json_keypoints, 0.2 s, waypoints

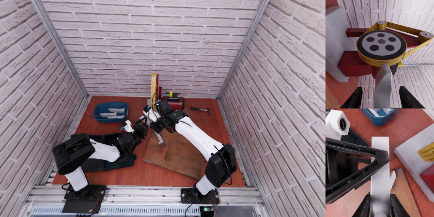R 315 -40 210, 35 46 -81, 82 -58 3, 27. L 346 8 195, 92 -39 4, -3 2 100, 54. Camera -132 -80 887, 65 -1 -76, 2 -100 3
{"right": {"points": [272.7, -95.7, 307.4, 295.9, -26.6, 209.2, 334.2, -53.7, 210.4]}, "left": {"points": [235.2, 54.8, 190.3, 344.4, 8.9, 232.0, 346.8, 7.1, 158.0]}}

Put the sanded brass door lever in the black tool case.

{"right": {"points": [272.6, -95.7, 307.3, 306.7, -34.4, 209.4, 323.0, -46.0, 209.9]}, "left": {"points": [233.3, 56.3, 190.2, 343.3, 10.2, 211.7, 344.3, 9.3, 178.2]}}
